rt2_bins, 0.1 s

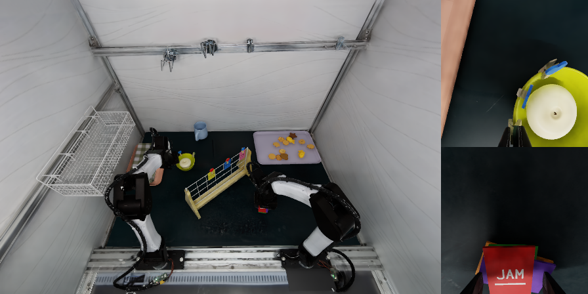R 219 -160 20, -1 -1 -100, -17 -99 1, 49. L 460 309 85, 52 -5 -85, 20 -96 18, 7. Camera -121 33 895, 64 1 -77, -1 -100 -2

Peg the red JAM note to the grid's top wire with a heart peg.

0 128 128 128 128 128 128 120 128 128 128 128 128 128 255
